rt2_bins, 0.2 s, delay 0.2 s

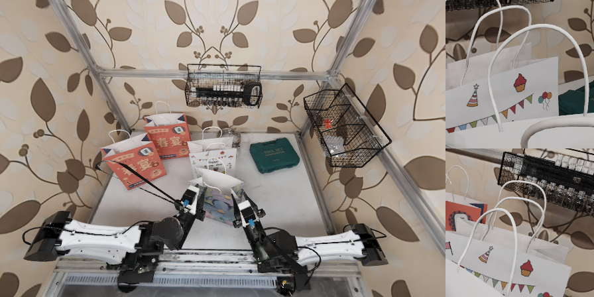R 147 -113 322, 91 38 18, 34 -92 21, 30. L 178 18 301, 94 -35 0, -35 -93 -9, 27. Camera -118 -60 891, 63 0 -77, 1 -100 0

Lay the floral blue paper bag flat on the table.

0 124 136 122 126 128 132 176 123 130 128 128 128 128 178
